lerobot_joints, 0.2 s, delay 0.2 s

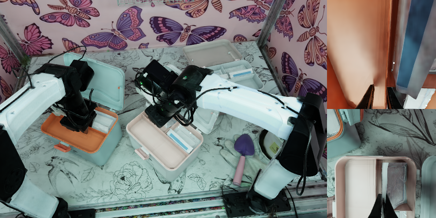R joints 50 94 83 -56 5 10, 255 -16 175, 31 25 -92, 64 -77 0, 1. L joints -18 93 74 -74 -1 -79, 261 218 121, -4 1 -100, 87 -49 -4, 18. Camera -128 5 782, 55 -6 -83, -10 -99 0
{"right_j1.pos": 50.2, "right_j2.pos": 93.8, "right_j3.pos": 83.2, "right_j4.pos": -56.1, "right_j5.pos": 5.1, "right_j6.pos": 10.0, "right_grip.pos": 1, "left_j1.pos": -18.4, "left_j2.pos": 92.6, "left_j3.pos": 74.5, "left_j4.pos": -73.9, "left_j5.pos": -0.8, "left_j6.pos": -79.0, "left_grip.pos": 20}

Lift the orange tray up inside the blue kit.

{"right_j1.pos": 50.2, "right_j2.pos": 93.8, "right_j3.pos": 83.2, "right_j4.pos": -56.1, "right_j5.pos": 5.1, "right_j6.pos": 10.0, "right_grip.pos": 0, "left_j1.pos": -18.2, "left_j2.pos": 91.7, "left_j3.pos": 74.5, "left_j4.pos": -73.5, "left_j5.pos": -0.6, "left_j6.pos": -78.8, "left_grip.pos": 20}
